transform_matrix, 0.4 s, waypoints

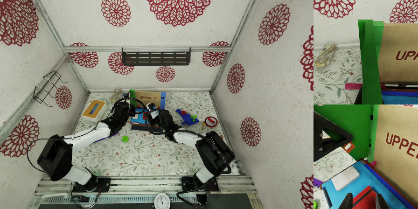R 366 -5 197, 69 68 -24, 70 -72 0, 27. L 418 106 225, 93 -10 -35, -11 -99 0, 8. Camera -130 -64 879, 64 0 -77, -1 -100 0
right matrix: 0.178 0.697 0.695 0.366 0.167 -0.717 0.677 -0.005 0.970 -0.005 -0.244 0.197; gripper: 0.027
left matrix: 0.343 -0.111 0.933 0.418 -0.041 -0.994 -0.103 0.106 0.939 -0.003 -0.345 0.225; gripper: 0.008

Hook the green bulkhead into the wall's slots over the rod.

right matrix: 0.175 0.693 0.700 0.366 0.163 -0.721 0.673 -0.005 0.971 -0.004 -0.239 0.197; gripper: 0.028
left matrix: 0.327 -0.132 0.936 0.430 -0.049 -0.991 -0.123 0.107 0.944 -0.005 -0.331 0.229; gripper: 0.000
